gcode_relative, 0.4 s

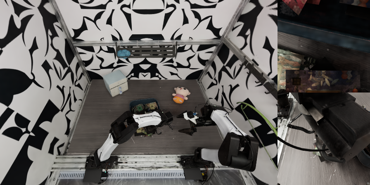R 183 -189 185, 7 91 -40, 100 -8 0, 86. L 237 -11 36, 29 25 -92, 37 -92 -14, 77. Camera -124 71 883, 63 -1 -78, -1 -100 0

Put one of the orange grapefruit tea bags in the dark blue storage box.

T1 G91 G1 X0.0 Y0.0 Z0.0 A0.0 B0.0 C0.0 S87.8
T2 G91 G1 X25.0 Y7.0 Z86.2 A-1.3 B-0.6 C0.0 S75.8
